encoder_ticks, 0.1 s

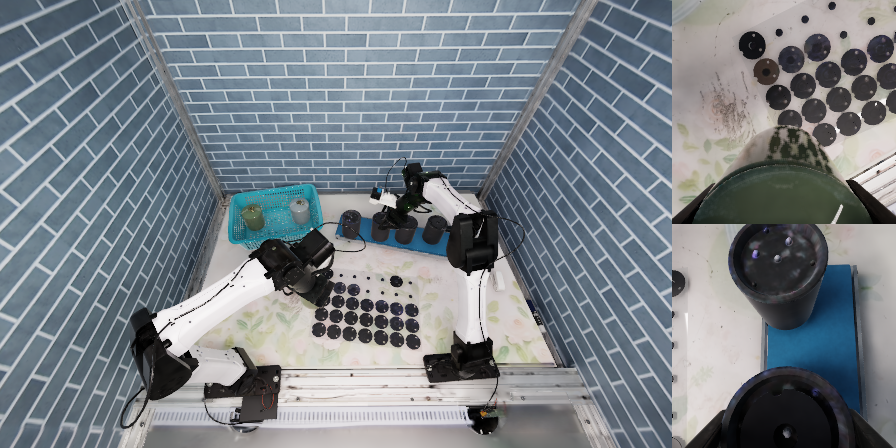R joints 7 127 113 -63 -32 -62, 465 -150 126, 11 56 -82, 96 -28 -6, 69. L joints -52 75 73 -70 -5 -16, 181 101 202, 25 -17 -95, -58 -82 0, 78. Camera -154 53 883, 63 -3 -78, -6 -100 -1
2130,3491,3336,1336,1685,1347,69,1460,2902,2876,1252,1995,1869,78

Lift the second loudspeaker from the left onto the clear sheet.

2155,3340,3184,1399,1690,1413,57,1460,2902,2876,1252,1995,1869,66
